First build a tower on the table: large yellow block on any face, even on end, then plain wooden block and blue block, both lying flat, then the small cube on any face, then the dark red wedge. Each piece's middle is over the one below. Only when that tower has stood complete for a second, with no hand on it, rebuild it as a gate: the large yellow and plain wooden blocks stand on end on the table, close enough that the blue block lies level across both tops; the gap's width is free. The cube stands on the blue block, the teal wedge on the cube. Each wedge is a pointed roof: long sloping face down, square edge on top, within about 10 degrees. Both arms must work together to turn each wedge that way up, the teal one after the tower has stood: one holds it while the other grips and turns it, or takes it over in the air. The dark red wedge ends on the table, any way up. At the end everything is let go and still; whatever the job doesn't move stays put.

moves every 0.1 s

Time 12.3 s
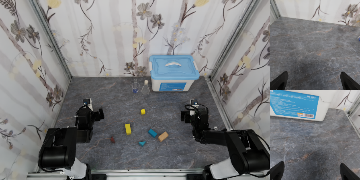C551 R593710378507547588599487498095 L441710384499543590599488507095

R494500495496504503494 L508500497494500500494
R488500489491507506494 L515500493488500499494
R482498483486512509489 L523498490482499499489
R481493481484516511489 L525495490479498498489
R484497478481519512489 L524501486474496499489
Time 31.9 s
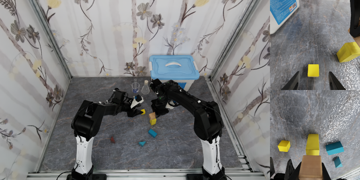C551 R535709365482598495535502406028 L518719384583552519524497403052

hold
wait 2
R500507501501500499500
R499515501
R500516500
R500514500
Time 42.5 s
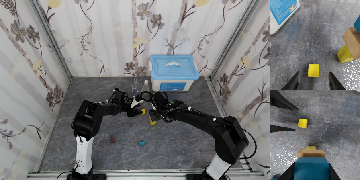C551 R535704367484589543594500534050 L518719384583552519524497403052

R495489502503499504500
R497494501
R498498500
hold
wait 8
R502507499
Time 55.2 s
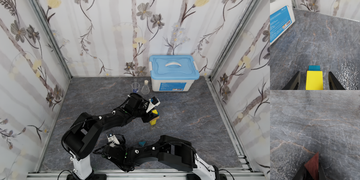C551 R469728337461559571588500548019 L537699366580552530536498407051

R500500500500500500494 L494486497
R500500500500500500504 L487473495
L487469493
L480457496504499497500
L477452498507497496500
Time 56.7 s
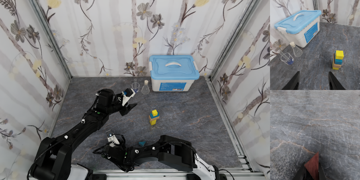C551 R469728337462560570588499548019 L503676373575536555554515417051

R507462500497498502500 L459481506517498499500
R514456500495496504500 L459481505518498500500
R519455500493494506500 L459481505518498500500
R527460499490492505500 L459482505518498501500
R531467496488490504500 L460482505518498502500
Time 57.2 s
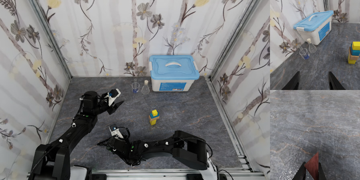C551 R475716338456563564585507551019 L485675378570528566561526425051

R534471493487489503500 L460482505518498503500
R535471492487488504500 L460483504518498504500
R535470490487487505500 L460483504518498505500
R534472490487487505500 L463484504517499505500
R535472489486487505500 L471488503515500505500
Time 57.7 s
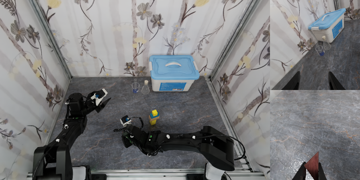C551 R489706339446569549579521558019 L467672383563518575565541436051

R536474487486486504500 L478493503512500504500
R535477486486486503500 L484498503509500504500
R532481485487487503500 L491497501506501503500
R527485483488488502500 L496495500505501502500
R524489482490489502500 L499495498504502501500
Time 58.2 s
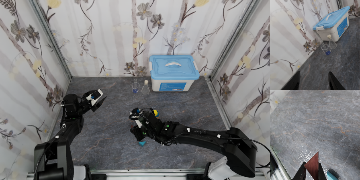C551 R500697339438571533571534561019 L461672384562514577564547440051

R521491483491490501500 L499496498503501501500
R518491485493491501500 L499498498
R515491487494492501500 L499498499
R511492488496494501500 L499498499
R510491489497494502500 L499498499
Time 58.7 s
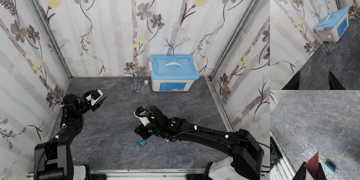C551 R505696337436573523568539563019 L461671384563513577564548440051

R509490490497495503500 L499498499
R511489491497495503500
R512489491497495503500
R510490491497495503500
R507492491498496502500
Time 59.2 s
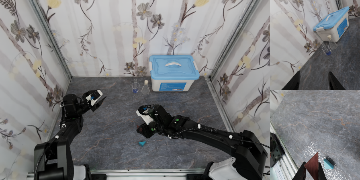C551 R508695337434573519565542563019 L461671384563513577563549440051

R505493490499496502500
R503493490500497502500
R503493492500497502500
R503493492
R503494493
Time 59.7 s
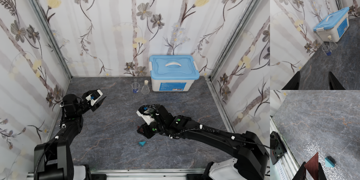C551 R508693335433572517563543564019 L461671384563512577563549440051

R503498495
R502502497
R501503499
hold
hold
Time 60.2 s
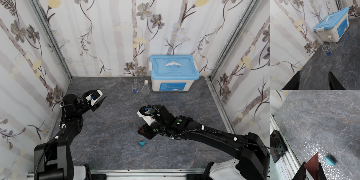C551 R509693334432572516562544565019 L461671384563512577563549440051

hold
R500497500496498501500 L508503487499504500523
R499494499493495502500 L517505475499508500523
R499493499492494502500 L518506473499509500513
R496489499491492504500 L522506470500512500500
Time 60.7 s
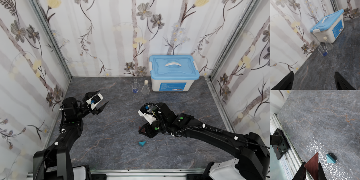C551 R510692334431571510560548564019 L464671378566512574561549437074

R495489497489490504500 L525507467500513500500
R496490495488489504500 L529509462499515499500
R496490494487488504500 L530508459499516499500
R496490492486488504500 L529508460499516499500
R496490492486487504500 L529509460499516500500
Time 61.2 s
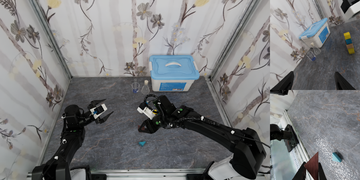C551 R509688334427568493550560563019 L473674363578511562550549428074

R497489491485487504500 L530510459499516500500
R498489491485487504500 L529510459499515500500
R499489490485487504500 L528510459498515499500
R499491489485488504500 L527511460498515499500
R500492487484488504500 L527511460497515499500
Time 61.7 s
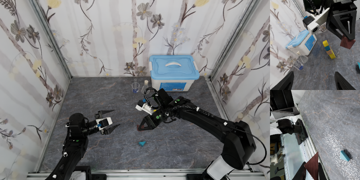C551 R509684332426562474538571559019 L484676346588510546536550421074

R500492486484488504500 L527511461497514500500
R499495488486489504500 L525510464497513500500
R499497490488491504500 L522509469497511500500
R499499491490493503500 L518510476496509500500
R499500493491495502500 L514509481496507500500
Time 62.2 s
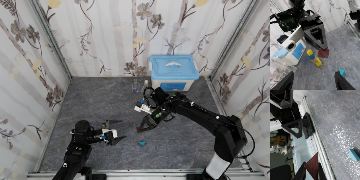C551 R508683329427556460530578555019 L493678333595510531522551417074

R498499495493496502500 L511508486496504500500
R498499497494497502500 L508507492496502500500
R498499498495498502500 L508506497496501500500
R498499499496499501500 L508505502496501500500
R498499500496499501500 L509505503496501500500
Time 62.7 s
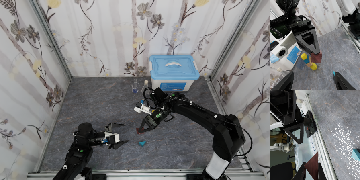C551 R508683328427553456527580553019 L497679328597510524516550415074

R498499500496499500500 L510504504497501500500
R498500500497499500500 L510501504
L510499504499501500500
L506498505
L504497506
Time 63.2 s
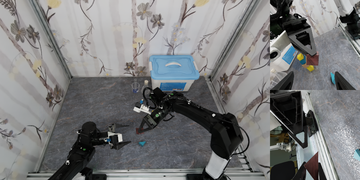C551 R508683328428552454526582551019 L499681327597512521513548413074

L502495506
L502494505
L502494505
L502494505
L502494504
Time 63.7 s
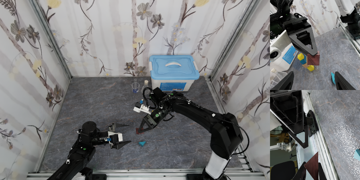C551 R508682328428551454526582551019 L500681328597511522514548413074

L502495503
L501497502
hold
hold
hold
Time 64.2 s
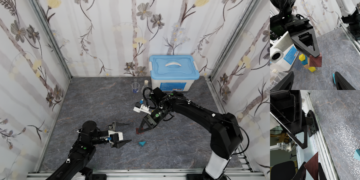C551 R508682328428551454526582551019 L500680329597511522515548414074

hold
L512502502
L525504504501501500500
L529505506
L524501510
L513496510504496499500
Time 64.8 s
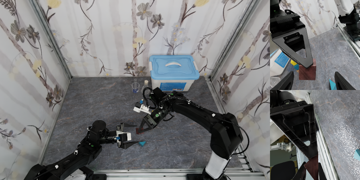C551 R508682328428551454526582551019 L509684329597514518510545412074

L508491509505496498500
L503494506503497499500
L501498503
L500500502500499500494
L500500501500500500494
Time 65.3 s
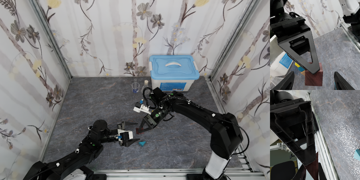C551 R508682328428551454526582551019 L510682330597512521513548413070

L500500500500500500489
L500500500500500500489
L500501500500500500489
L500500500500500500489
L500501500500500500489
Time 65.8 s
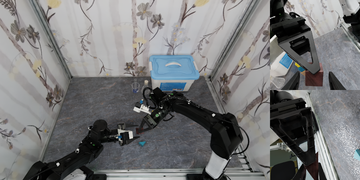C551 R508682328428551454526582551019 L510682331597512521513548413050

L500501500500500500489
L500501500500500500489
L500501499500500500489
L500501499500500500489
L500501499500500500489
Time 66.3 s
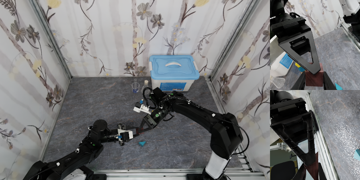C551 R508682328428551454526582551019 L510682331597512521513548413031

L500501499500500500489
L500501499500500500489
L500501499500500500494
L500501499500500500494
R501500500500501500540 L500501499500500500494
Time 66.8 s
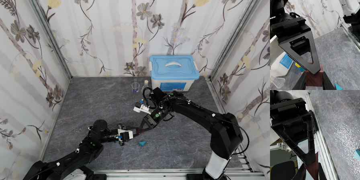C551 R508682328428551454526582551026 L511682331597512521513548413029

R501500500500501500540 L500501499500500500504
R501500500499500500525
L499502500
L499502500
L499502500
R512492506 L499502499
R522484513 L499502499
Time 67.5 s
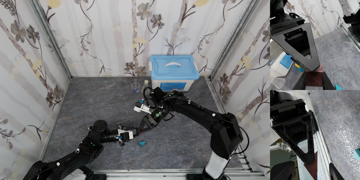C551 R509682329427552455527582551058 L511682330597512521513549414029

R522484513
R525485514496505498500 L495499502499500500500
R528488512492509496500 L491498503497499501500
R529489517488515494500 L497498514492496503500
R529489523488519493500 L506498524486495504500
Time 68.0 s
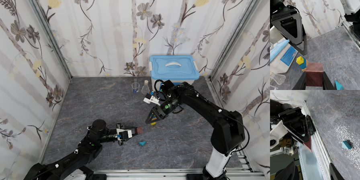C551 R520677339424552462535583543058 L509682332596514523515545412029

R526489524487521493500 L515498534482493506500
R524490524487522492500 L517499541479491507500
R525489525487522492500 L517501541478489507500
R525489526487523491500 L516503540477489508500
R526490526487523491500 L516505540476488508500
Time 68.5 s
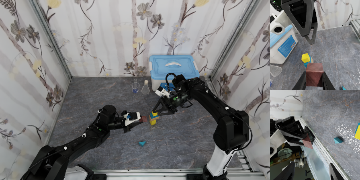C551 R530675351419554476551584517058 L516681348592527529522525406029

R525492526487523491500 L516505540476488508500
R525494526486523491500 L516508537477489508500
R525495528486524491500 L515511535477489508500
R526497529485524490500 L512517523480491508500
R526500530484524490500 L509522513483492507500
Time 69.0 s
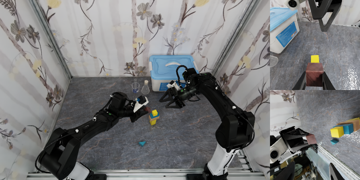C551 R541671362419558493559580489058 L523684361585543531533504406029

R526502530484524490500 L505518504488495505500
R524503527484523491500 L502510502493497503500
R518503518487518493500 L501501504497498501500
R516503515489515493500 L502496504
R514503513490513494500 L503495504
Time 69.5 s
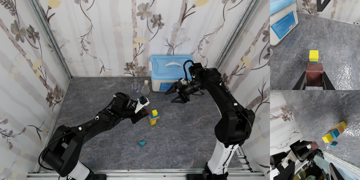C551 R548671372423564503559572464058 L523689360582549531536497407029

R513502514492512494500 L503495504
R512502512492511495500 L503496503
R510503509493509496500 L502499501
R509504508494508496500
R508505507494508496500
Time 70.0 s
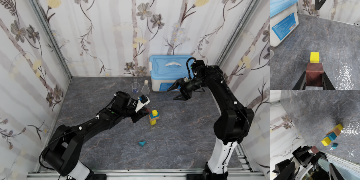C551 R552671376426567507557567452058 L523688361582549531537497407029

R508505508495508496500
R508504509495508496500
R507504507496506497500
R505504505497504497500
R503504502498503498500
